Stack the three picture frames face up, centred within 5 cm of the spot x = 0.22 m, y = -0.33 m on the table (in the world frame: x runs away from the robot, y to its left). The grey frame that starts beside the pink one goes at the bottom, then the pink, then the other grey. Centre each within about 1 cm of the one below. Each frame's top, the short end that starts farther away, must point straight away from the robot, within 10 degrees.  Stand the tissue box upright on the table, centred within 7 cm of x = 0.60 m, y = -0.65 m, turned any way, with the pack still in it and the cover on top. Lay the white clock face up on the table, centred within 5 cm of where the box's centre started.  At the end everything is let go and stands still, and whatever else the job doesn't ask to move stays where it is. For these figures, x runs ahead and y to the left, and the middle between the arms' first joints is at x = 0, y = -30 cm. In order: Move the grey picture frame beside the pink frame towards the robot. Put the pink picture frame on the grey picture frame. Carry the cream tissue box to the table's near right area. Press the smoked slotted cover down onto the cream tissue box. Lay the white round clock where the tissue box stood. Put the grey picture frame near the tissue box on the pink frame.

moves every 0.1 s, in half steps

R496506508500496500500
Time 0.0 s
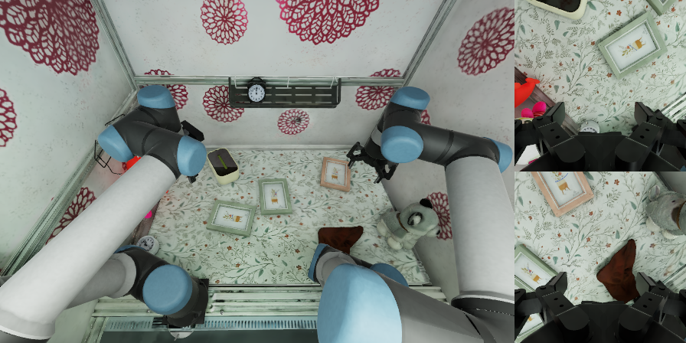C551 R592645364499600500573501431085 L440645363498600500574501432085

R486524530500488500500
R468552562500474500500
R441590595500460500500
R407630620499444498500
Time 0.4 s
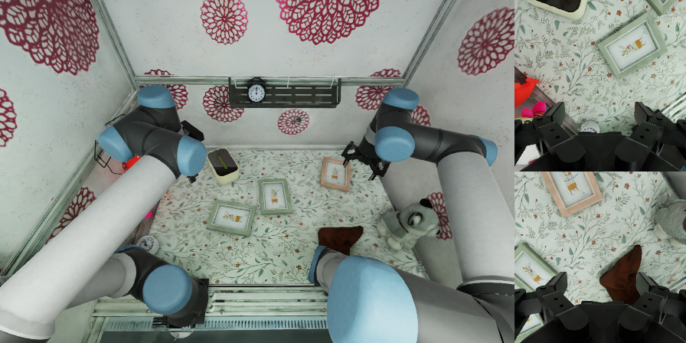C551 R589650371499600501579501438085 L440645363498600500574501432085

R369668633499432498500
R386642604499444498500
R358664595499438498500
R332684579499432498500
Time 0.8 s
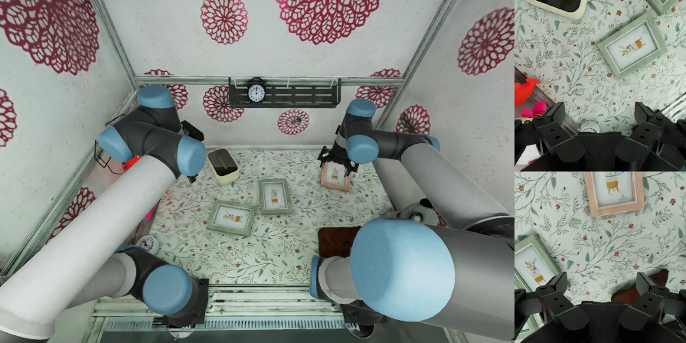C551 R575668386500600501592501460085 L440645363498600500574501432085

R361652554499446498500
R338670539499440498500
R327678520497440500500
R322682504497440500500
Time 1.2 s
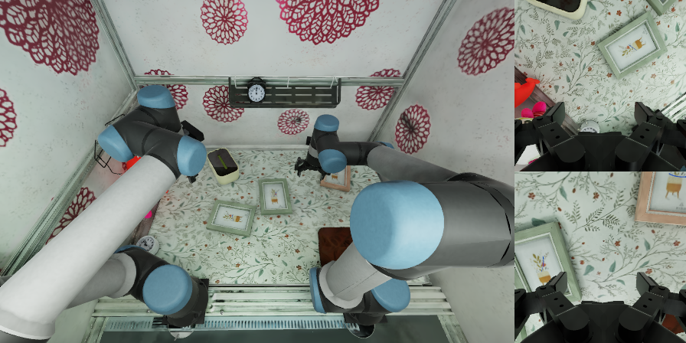C551 R559685392500600501598500481085 L440645363498600500574501432085

R361644495497452500500
R378628484499458498500
R411596480499470498500
R439568483499480498500
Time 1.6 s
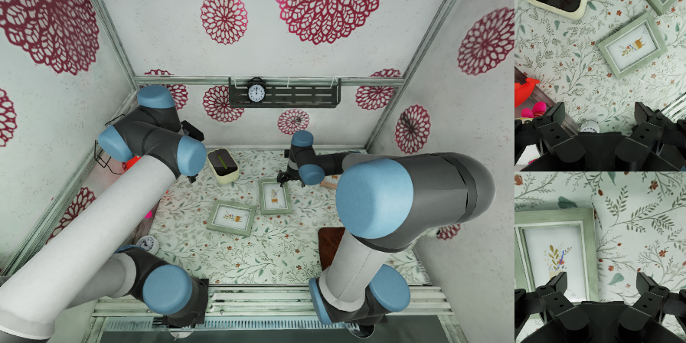C551 R541703392500600501600500502085 L440645363498600500574501432085

R462544485500488500500
R480526488498492501500
R490514490
R496510493
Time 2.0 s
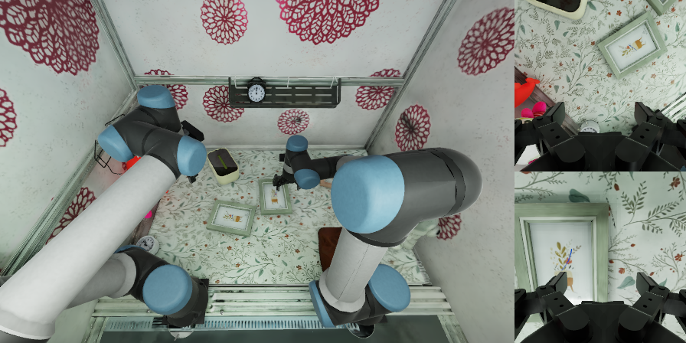C551 R537707391500600501600500506085 L440645363498600500574501432085

R498508494
R498506494
R499504496
hold
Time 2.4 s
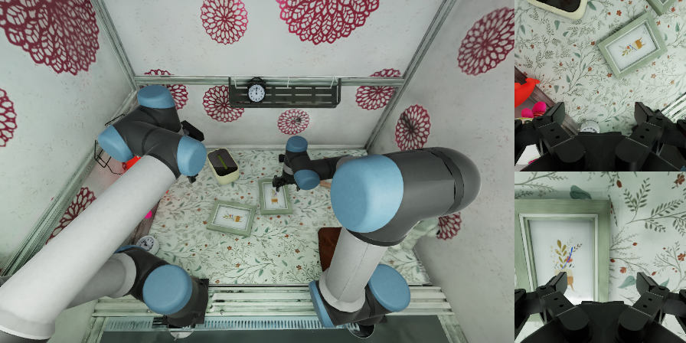C551 R537708390500600500600500507085 L440645363498600500574501432085

hold
hold
hold
R500508503502500499460
R500516503502500499460
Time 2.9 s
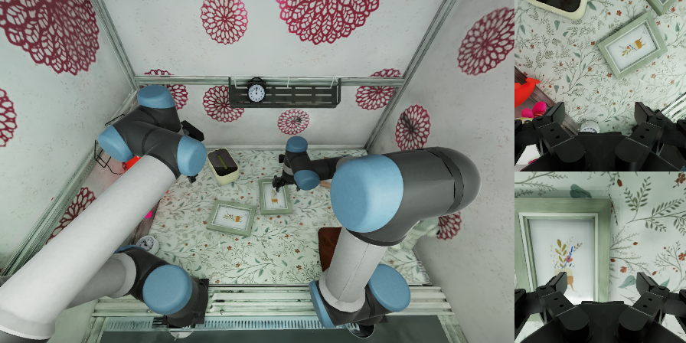C551 R537708390500600500600500507084 L440645363498600500574501432085

R500516503502500499460
R500512503500500500460
R501518502500502500474
R500524500500502500489
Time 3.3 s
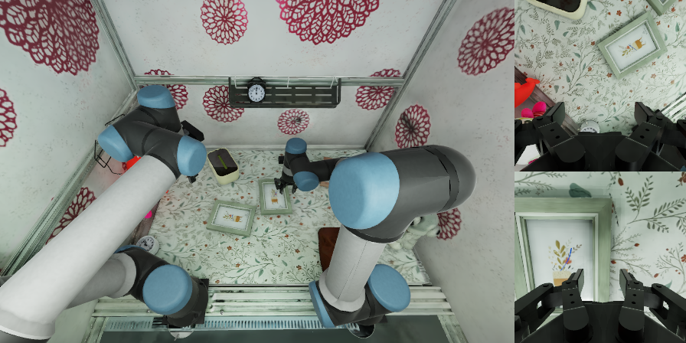C551 R537710390500600500600500507044 L440645363498600500574501432085

R501526502
R501528502
R501530502
R501522502
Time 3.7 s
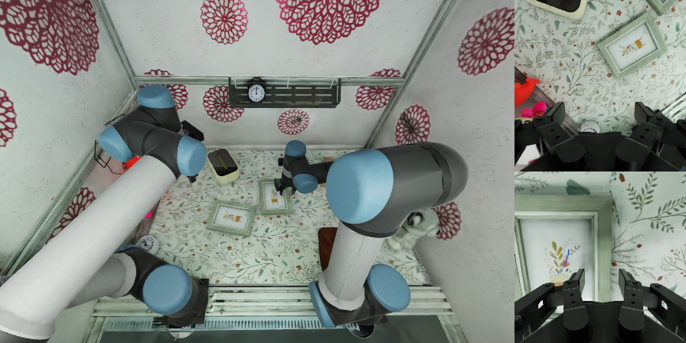C551 R537713390500600500600500507043 L440645363498600500574501432085

R501516502
R501508502
R501504502
hold
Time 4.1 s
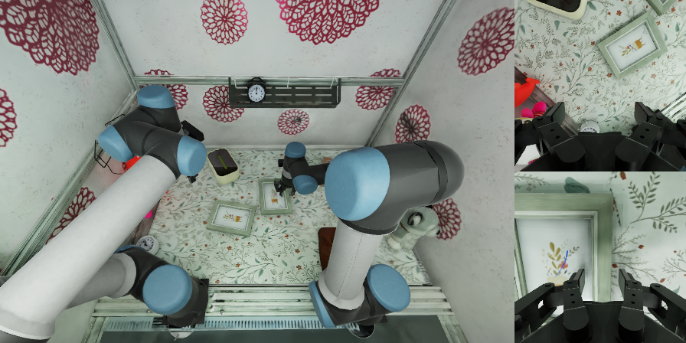C551 R537715390500600500600500507043 L440645363498600500574501432085

hold
hold
R501500502500500500460
R501500502500500500460
R500500500500500500460
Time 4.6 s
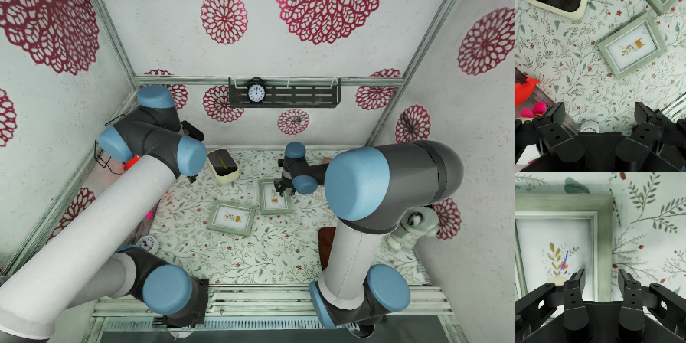C551 R537715390500600500600500507034 L440645363498600500574501432085

R500500500500500500460
R500500500500500500474
R500500500500500500476
R500500500500500500476
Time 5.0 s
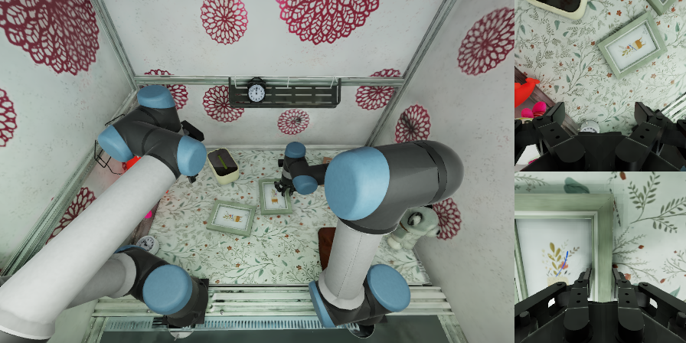C551 R537715390500600500600500507024 L440645363498600500574501432085

R500500500500500500476
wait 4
R500492500
R500484500
R500456500
R500430503
R500436503
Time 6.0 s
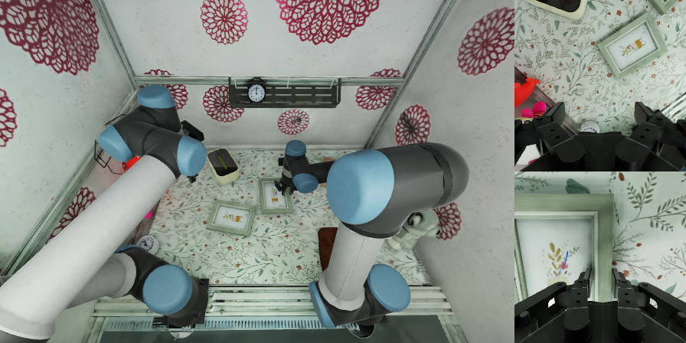C551 R537711390500600500600500507024 L440645363498600500574501432085

R500448503
R500466503
R500480503
R500486503
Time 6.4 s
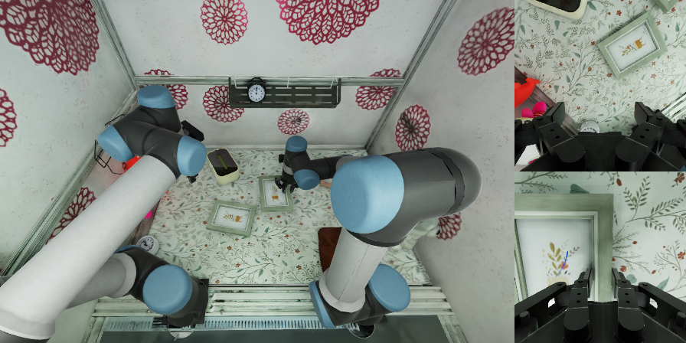C551 R537707390500600500600500507024 L440645363498600500574501432085

R500490503
R500492503
R500494503
hold
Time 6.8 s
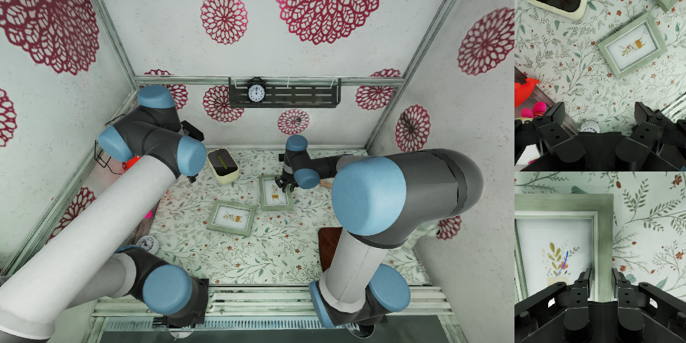C551 R537706390500600500600500507024 L440645363498600500574501432085

hold
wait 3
R498500476
R490496412500502500490
R486496328500506500490
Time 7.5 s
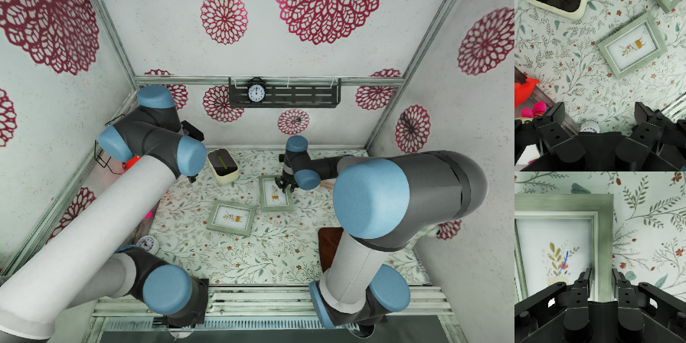C551 R537706389500600500600500506024 L440645363498600500574501432085

R487504244500508500490
R489506276500506500490
R501518246500508500490
R512530252500508500490
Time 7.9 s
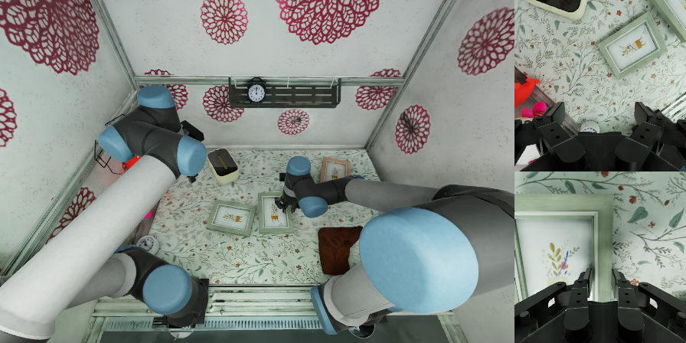C551 R535706359500600500600500503024 L440645363498600500574501432085

R516532283499506498490
R514528341
R510520399
R507514445
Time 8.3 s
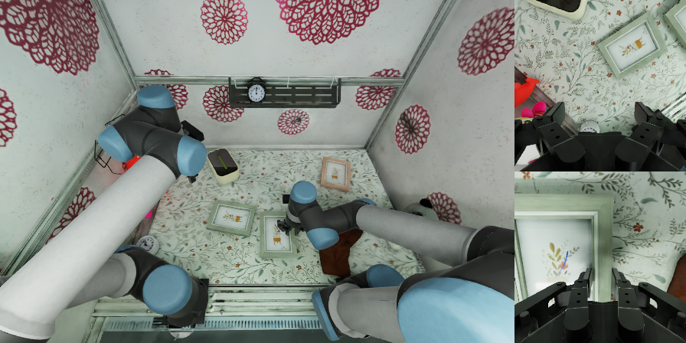C551 R537709338500600500600500501024 L440645363498600500574501432085

R503508472
R501504486
R501504492
R499502496
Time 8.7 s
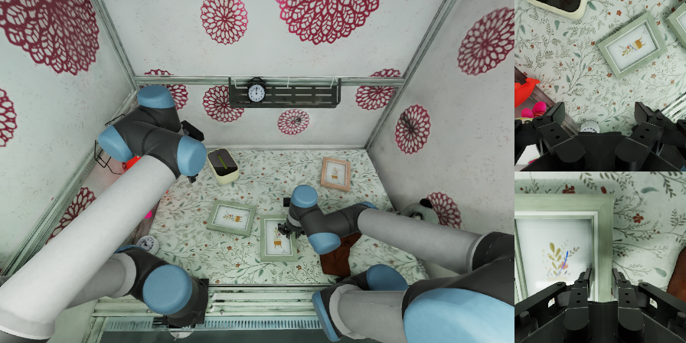C551 R537709336501600500600499501024 L440645363498600500574501432085

hold
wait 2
R500512500
R500522500
R500522500
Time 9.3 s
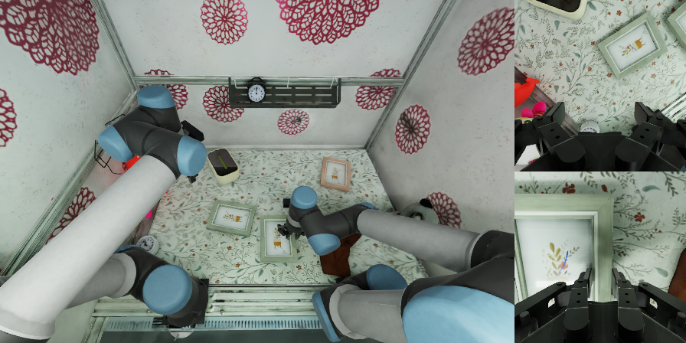C551 R537710336501600500600499501024 L440645363498600500574501432085

R500524500
R500526500
R500522500
R500518500
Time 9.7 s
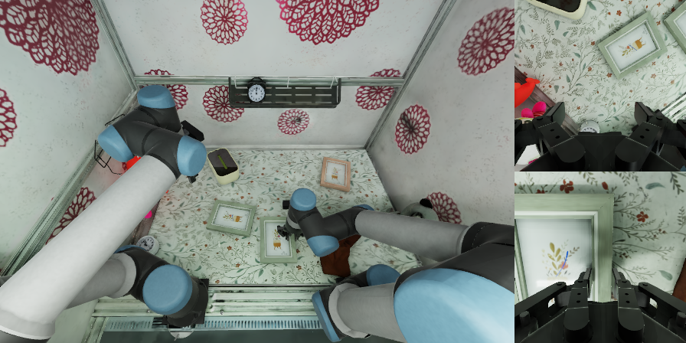C551 R537713336501600500600499501024 L440645363498600500574501432085

R500512500500500500519
R500508500500500500519
R502504499500500500519
R502502499500500500519
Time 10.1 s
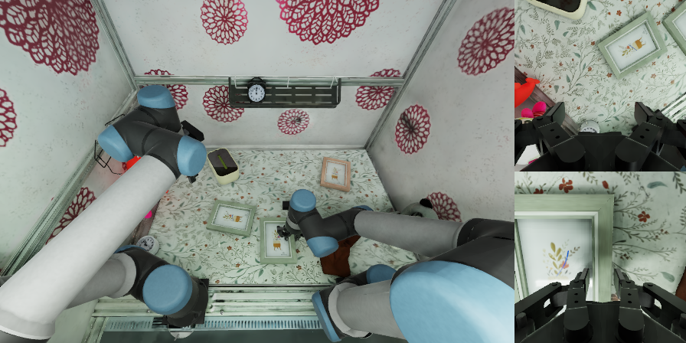C551 R537714336500600500600500501032 L440645363498600500574501432085

R502502499500500500511
hold
R501488502
R501476502
R501448502
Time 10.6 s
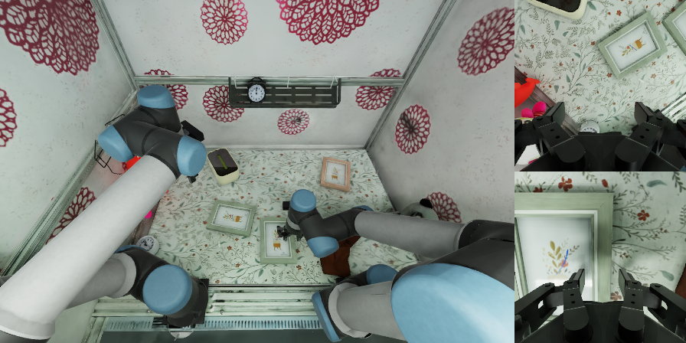C551 R537713335501600500600499501043 L440645363498600500574501432085

R500424503
R500432503
R500446503
R500466503
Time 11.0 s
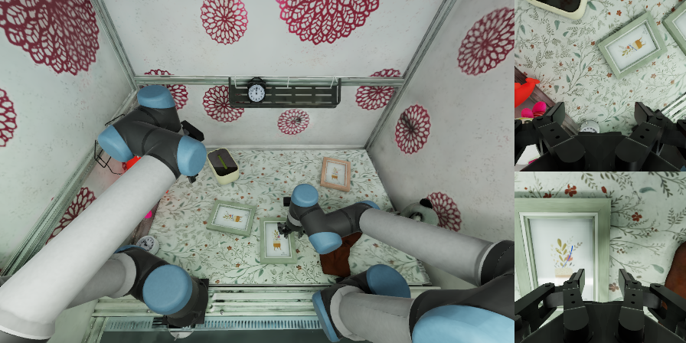C551 R537706335501600500600499501043 L440645363498600500574501432085

R500480503
R500488503
R500492503
R500494503
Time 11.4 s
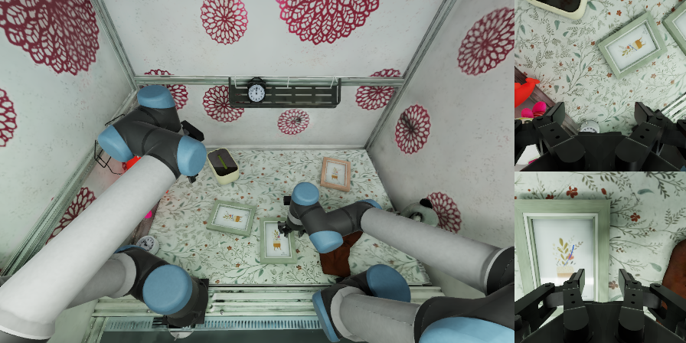C551 R537705335501600500600499501043 L440645363498600500574501432085

R500496503
hold
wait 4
R500500516500502500500
R504490559500506500500
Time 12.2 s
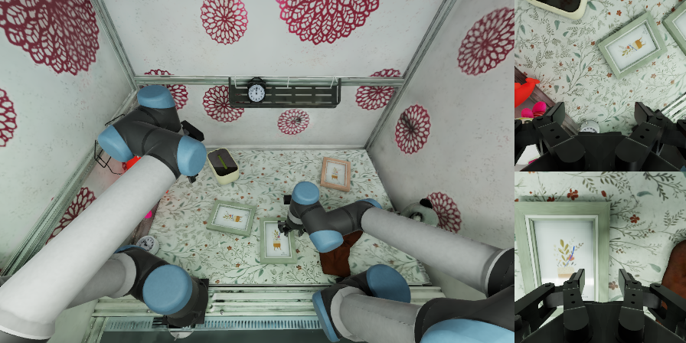C551 R537704336500600500600500501043 L440645363498600500574501432085

R515480625500510500500
R536472701500516500500
R567470774500522500500
R562478731498518501500
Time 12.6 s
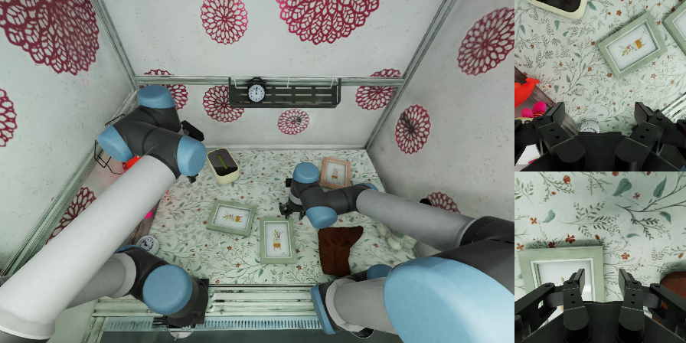C551 R540701357500600501600500495043 L440645363498600500574501432085

R599488768498522501500
R581496697498516501500
R620506735500520500500
R598510676500516500500
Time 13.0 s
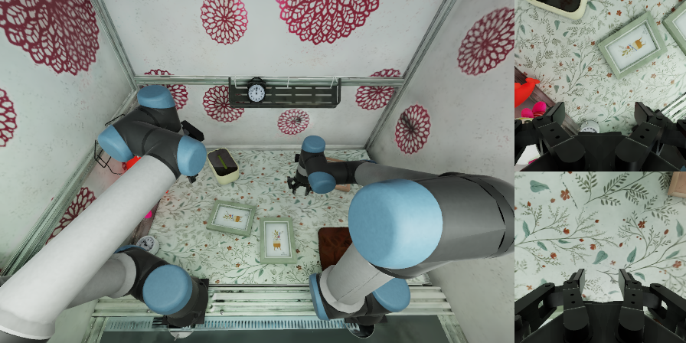C551 R551699385500600501599500487043 L440645363498600500574501432085

R641520713500518500500
R679534728499520498500
R654532684497516500500
R675540682497518500500
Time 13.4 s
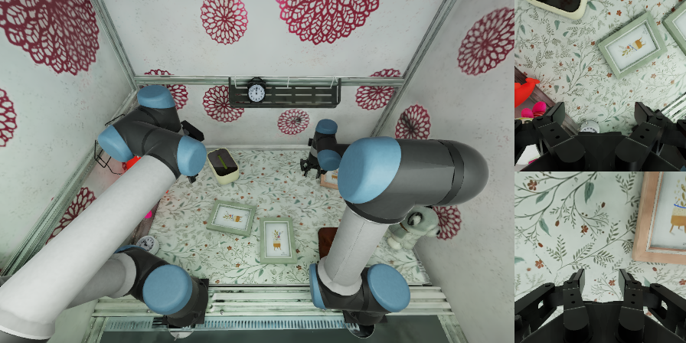C551 R569702411500600501598500479043 L440645363498600500574501432085

R669544656498516501500
R647540625498514501500
R607532586500510500500
R565522550500506500500
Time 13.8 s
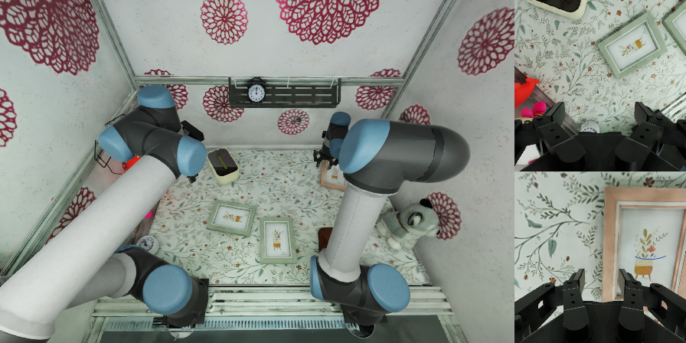C551 R586706427500600500596500474043 L440645363498600500574501432085

R534514526
R515508511
R507506505
R501504502
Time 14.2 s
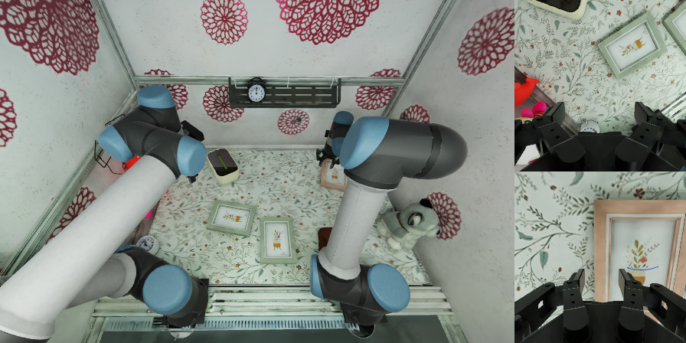C551 R590707429500600500596500473043 L440645363498600500574501432085

hold
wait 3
R499508498
R500516500
R500526500
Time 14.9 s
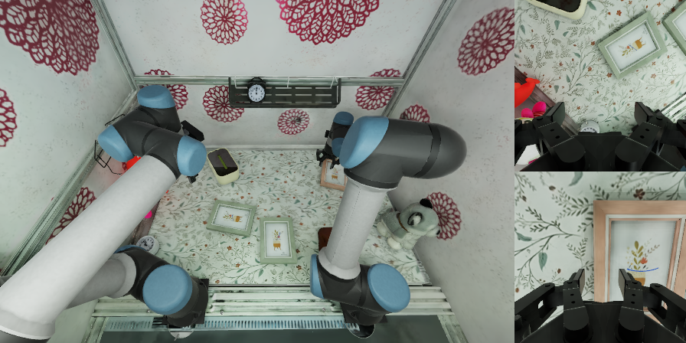C551 R590708429500600500596500473043 L440645363498600500574501432085

R500534500
R499532498
R499534498
R500532497
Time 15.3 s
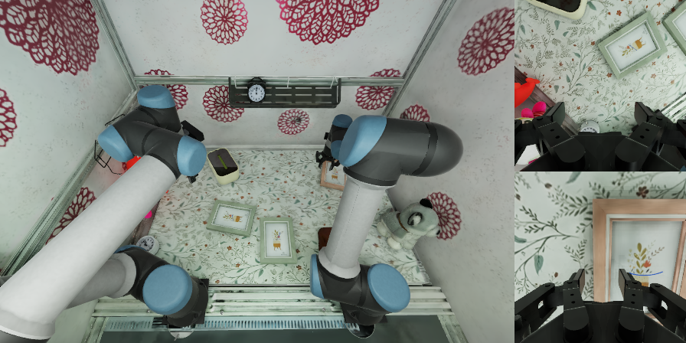C551 R590712429500600501596500473043 L440645363498600500574501432085

R500526497
R500518497
R499512498
R499508498
